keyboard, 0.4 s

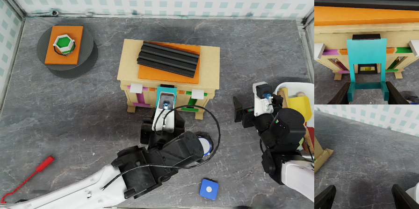R 289 650 252, -10 42 90, 97 -16 18, 88. L 16 570 173, 9 55 83, 99 2 -13, 51. Camera 729, -1 94 33, 100 1 0

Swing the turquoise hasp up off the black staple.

L> x3
